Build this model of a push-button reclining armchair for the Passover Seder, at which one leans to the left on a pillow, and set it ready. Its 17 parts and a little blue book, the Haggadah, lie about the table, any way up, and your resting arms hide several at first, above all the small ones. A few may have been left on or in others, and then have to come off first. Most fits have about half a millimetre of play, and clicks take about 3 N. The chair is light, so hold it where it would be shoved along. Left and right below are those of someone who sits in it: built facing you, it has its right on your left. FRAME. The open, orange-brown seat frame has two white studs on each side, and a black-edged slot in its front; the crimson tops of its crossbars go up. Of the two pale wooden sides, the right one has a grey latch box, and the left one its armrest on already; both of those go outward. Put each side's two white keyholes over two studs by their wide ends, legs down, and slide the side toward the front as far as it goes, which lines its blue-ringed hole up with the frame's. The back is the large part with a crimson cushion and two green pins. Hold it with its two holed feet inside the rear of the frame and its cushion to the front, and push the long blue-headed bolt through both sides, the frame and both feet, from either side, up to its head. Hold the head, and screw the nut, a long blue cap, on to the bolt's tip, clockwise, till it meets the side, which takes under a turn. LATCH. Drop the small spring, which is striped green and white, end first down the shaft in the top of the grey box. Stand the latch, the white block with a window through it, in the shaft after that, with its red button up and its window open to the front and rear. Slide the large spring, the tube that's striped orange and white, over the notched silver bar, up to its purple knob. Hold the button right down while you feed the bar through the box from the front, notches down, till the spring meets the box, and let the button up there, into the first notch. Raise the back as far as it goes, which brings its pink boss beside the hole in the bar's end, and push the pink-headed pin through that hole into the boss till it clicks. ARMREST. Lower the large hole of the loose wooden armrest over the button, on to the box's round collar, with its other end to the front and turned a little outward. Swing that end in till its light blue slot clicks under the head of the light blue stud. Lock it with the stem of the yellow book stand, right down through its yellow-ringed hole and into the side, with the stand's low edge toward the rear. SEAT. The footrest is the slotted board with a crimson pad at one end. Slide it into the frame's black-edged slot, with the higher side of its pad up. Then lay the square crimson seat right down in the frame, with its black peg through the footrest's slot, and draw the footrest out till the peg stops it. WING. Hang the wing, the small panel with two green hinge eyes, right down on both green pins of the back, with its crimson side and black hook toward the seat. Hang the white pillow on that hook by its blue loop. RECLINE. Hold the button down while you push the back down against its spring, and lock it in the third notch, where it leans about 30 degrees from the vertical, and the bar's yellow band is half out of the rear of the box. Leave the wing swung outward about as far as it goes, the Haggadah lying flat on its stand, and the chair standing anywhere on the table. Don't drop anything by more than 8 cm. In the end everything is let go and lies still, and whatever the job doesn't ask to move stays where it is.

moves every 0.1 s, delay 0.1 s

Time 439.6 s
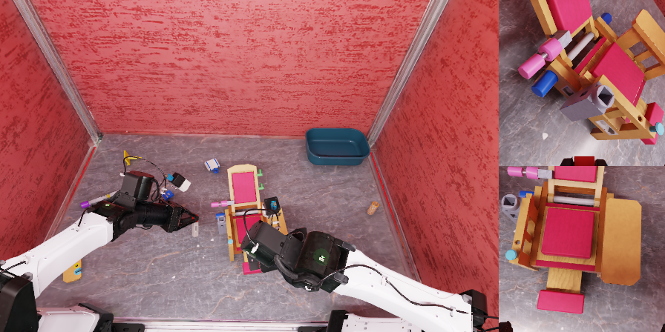C551 R518663324488577562597495525087 L467680348580555523555447436011

L526473509532520493490
L525474508532519493490
L524473507533519492490
L524471507534518492490
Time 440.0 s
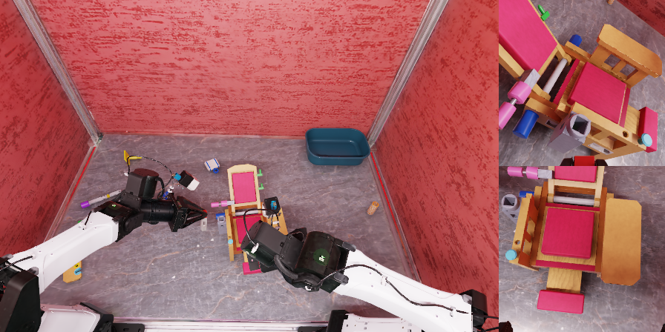C551 R518663324488577562597495525087 L474676349587545520540460417011

L524471506534518492490
L523473505532517492490
L521473506530516492490
L518477506527513492490
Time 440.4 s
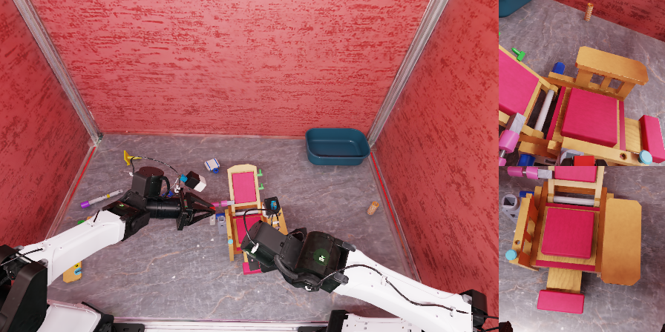C551 R518663324488577562597495525087 L480673350592536515524478406011

L515480506525511493490
L511480505521508493490
L507485504517506494490
L505489503513504495490
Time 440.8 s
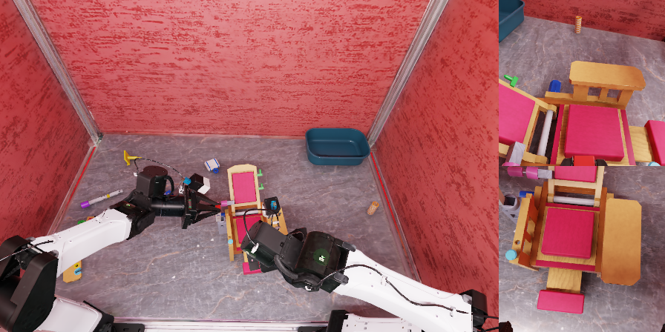C551 R518663324488577562597495525087 L483672351594531512516490402011

L504495502511503496490
L503499501509503497490
L503498500509503497490
L503495500509503497490
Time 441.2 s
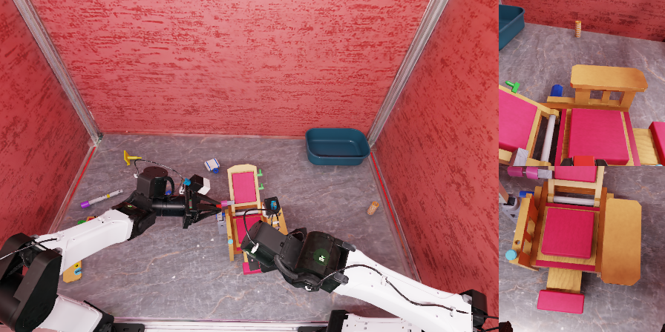C551 R518663324488577562597495525087 L484673352595529512515492401011

L503492500509503497490
L503492500508502497490
L503492500508502497490
L503492500508502497490
